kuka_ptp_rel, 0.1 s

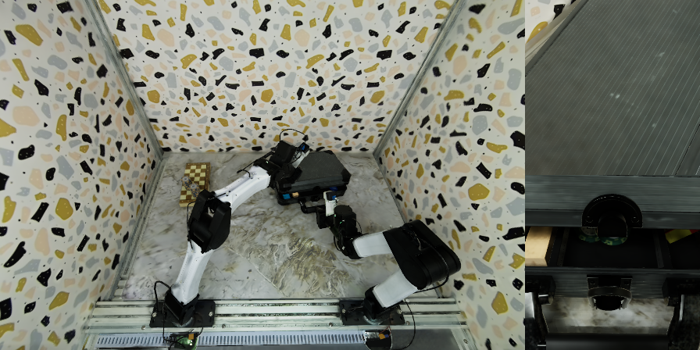R joints 20 92 21 44 7 3, 368 -200 76, 88 17 -44, 19 -98 1, 47. L joints -39 127 114 -27 2 9, 478 -85 194, 59 -51 -63, -71 -69 -10, 22. Camera -136 69 877, 65 -2 -76, -1 -100 2

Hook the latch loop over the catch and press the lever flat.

R: GRIP(46.1)
L: PTP_REL {A1 -0.13, A2 1.16, A3 1.43, A4 -1.89, A5 -0.20, A6 0.09}
L: GRIP(6.6)
